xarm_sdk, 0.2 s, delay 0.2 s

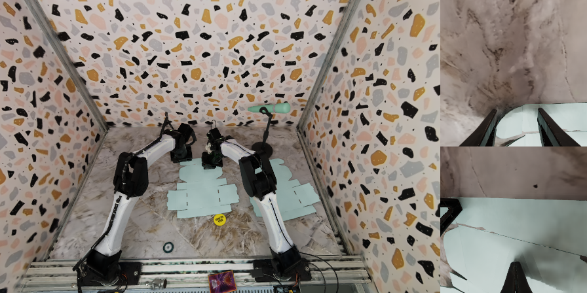R 455 -18 15, 10 46 -88, 11 -89 -45, 0. L 499 94 15, 25 -2 -97, 13 -99 5, 43. Camera -142 -67 858, 66 -3 -75, -2 -100 1
right.set_servo_cartesian([454.5, -17.8, 15.3, -153.2, -7.9, 3.2])
right.set_gripper_position(0)
left.set_servo_cartesian([499.5, 94.4, 15.3, 176.8, -14.1, 8.4])
left.set_gripper_position(393)

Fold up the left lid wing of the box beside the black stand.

right.set_servo_cartesian([454.2, -24.5, 3.7, -155.2, -8.0, 3.1])
left.set_servo_cartesian([493.2, 89.1, 32.0, 182.3, -13.9, 6.7])
left.set_gripper_position(379)
